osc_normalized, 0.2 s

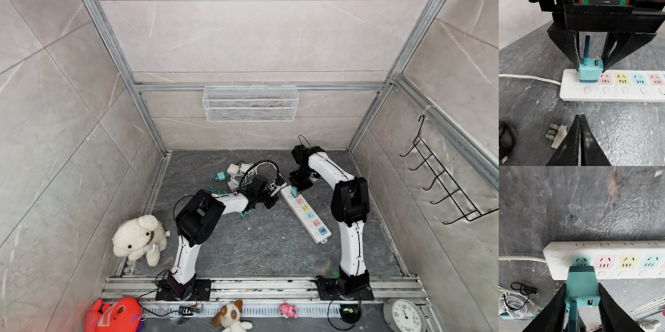R 409 -174 83, -5 9 -99, -89 -45 0, 41. L 380 -82 74, 36 -73 -58, -89 -46 2, 0. Camera -112 57 897, 64 0 -77, 0 -100 0

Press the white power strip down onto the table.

[-0.010, -0.009, -0.076, 0.000, 0.000, 0.000, 1.00, 0.000, 0.000, 0.000, 0.000, 0.000, 0.000, 1.00]
